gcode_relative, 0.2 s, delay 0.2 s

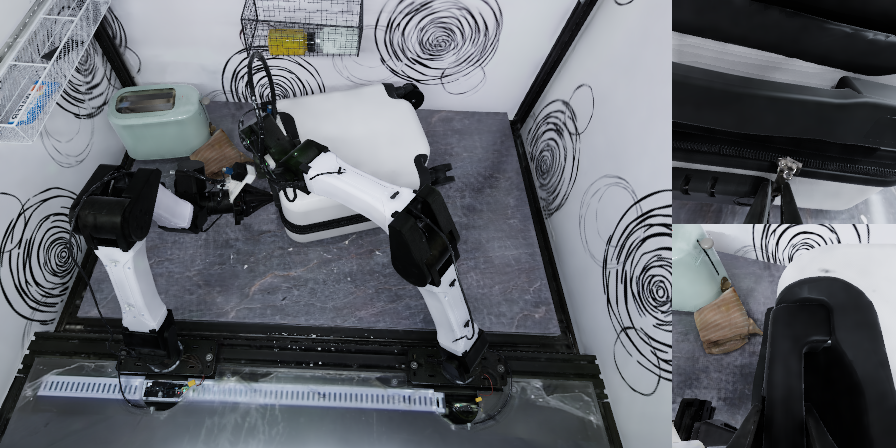R 413 104 204, 73 26 -63, 31 -95 -3, 29. L 369 127 91, 29 -94 -19, -95 -31 9, 8. Camera -176 -43 894, 51 0 -86, 3 -100 2

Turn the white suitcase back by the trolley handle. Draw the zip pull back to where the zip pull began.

T1 G91 G1 X3.1 Y-1.1 Z0.5 A0.3 B-0.4 C-0.5 S24.8
T2 G91 G1 X1.0 Y-1.1 Z0.2 A-0.3 B-0.1 C-0.7 S3.5
